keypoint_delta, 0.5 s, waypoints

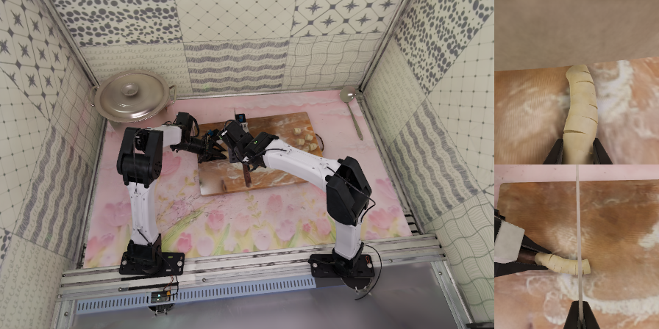R -1 797 533, -10 78 62, 99 0 16, 3. L -73 909 583, 88 48 -1, -1 0 -100, 23. Camera 944, 2 86 51, 100 -2 0

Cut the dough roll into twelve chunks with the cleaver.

R492512502510500504501499502 L500500500500500504500500495
